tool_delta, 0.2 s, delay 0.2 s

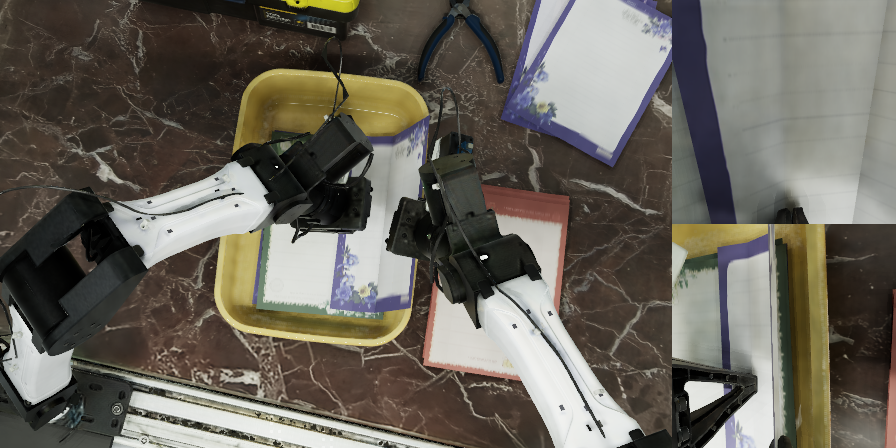R 91 982 214, -28 87 40, 93 35 -12, 1. L 31 1055 231, 48 88 -3, 87 -48 -11, 0. Camera 1078, 0 98 21, 100 0 0

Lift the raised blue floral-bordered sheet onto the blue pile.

R505502488503500501499 L493499483507497498500
